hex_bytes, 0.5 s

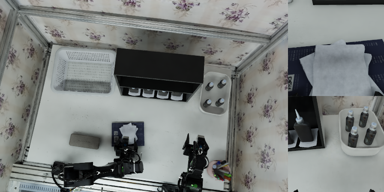R 268 1286 87, 19 42 89, 98 0 -21, 71. L -79 1447 89, 8 47 88, 100 0 -9, 76. Camera 1481, 1 97 23, 100 -1 0

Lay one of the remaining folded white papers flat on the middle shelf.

8008008008008008004187F27F58087FC7FA819507
